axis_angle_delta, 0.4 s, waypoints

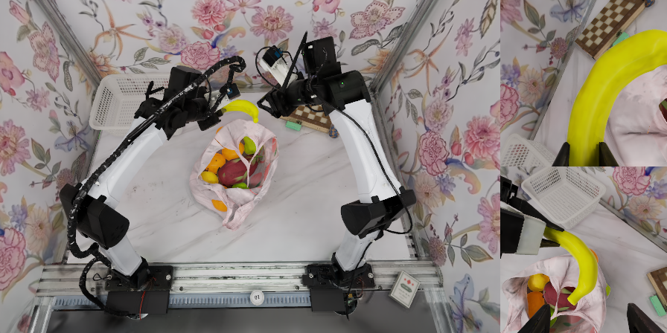R 402 -87 365, 45 62 -64, 76 -64 -9, 62. L 435 49 289, 60 -46 -65, -80 -40 -45, 25. Camera -89 -37 931, 46 0 -89, -1 -100 -1

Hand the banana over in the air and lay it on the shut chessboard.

right position: 0.2 0.4 0.0; rotation: 0.54 0.84 -0.07 0.2; gripper: 6.2
left position: 0.1 -0.1 3.4; rotation: -0.53 -0.84 0.09 5.7; gripper: 2.0
